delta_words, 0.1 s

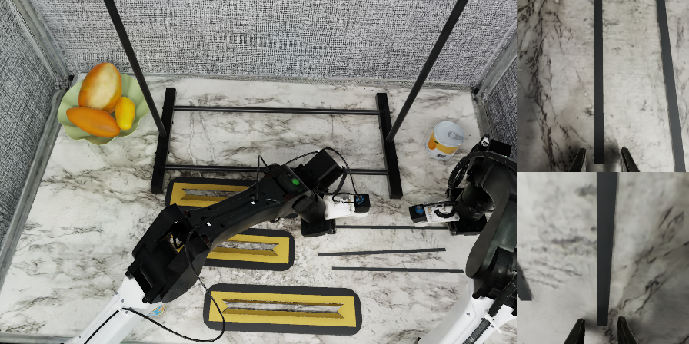R 444 879 365, 7 100 -2, 0 2 100, 25. L 165 874 366, 52 85 -1, -1 0 -100, 24. Camera 893, 0 87 50, 100 0 0

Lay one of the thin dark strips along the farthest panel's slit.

R down 3 away 1 cw 1 close 1 L left 4 down 9 away 2 tipaway 0 close 1
